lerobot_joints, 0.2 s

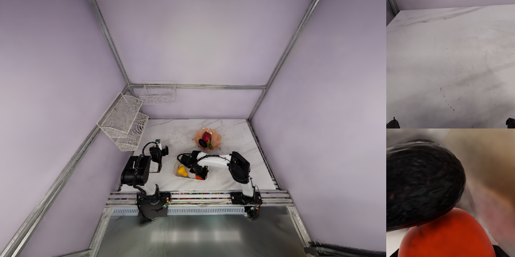R joints 65 118 88 -72 3 96, 145 1 45, -3 -20 -98, -49 -85 19, 72. L joints 0 92 16 52 -7 3, 366 327 60, 90 13 -42, 10 -99 -8, 93. Camera -130 68 890, 64 -2 -77, -1 -100 2
{"right_j1.pos": 64.9, "right_j2.pos": 117.7, "right_j3.pos": 88.4, "right_j4.pos": -71.7, "right_j5.pos": 3.4, "right_j6.pos": 95.6, "right_grip.pos": 78, "left_j1.pos": 0.3, "left_j2.pos": 92.1, "left_j3.pos": 16.1, "left_j4.pos": 51.5, "left_j5.pos": -7.2, "left_j6.pos": 3.1, "left_grip.pos": 100}

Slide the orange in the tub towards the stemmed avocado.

{"right_j1.pos": 65.0, "right_j2.pos": 117.7, "right_j3.pos": 88.5, "right_j4.pos": -72.3, "right_j5.pos": 3.5, "right_j6.pos": 95.6, "right_grip.pos": 72, "left_j1.pos": 0.3, "left_j2.pos": 92.1, "left_j3.pos": 16.1, "left_j4.pos": 51.5, "left_j5.pos": -7.2, "left_j6.pos": 3.1, "left_grip.pos": 100}
